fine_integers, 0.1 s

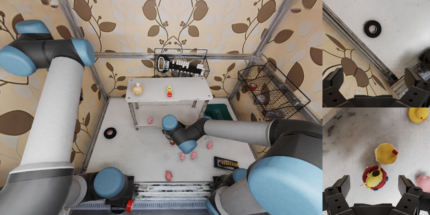R 272 1 78, 17 -13 -98, -64 -77 -1, 68. L 322 483 439, -1 0 -100, -68 -73 1, 85. Camera -132 81 880, 65 -1 -76, 0 -100 1
27185,83,7846,28748,-10466,3107,6805,32171,48254,43874,29156,-11517,-168,8496

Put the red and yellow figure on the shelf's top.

27184,9,7246,28738,-10443,3080,6791,32170,48251,43873,29162,-11519,-173,8494
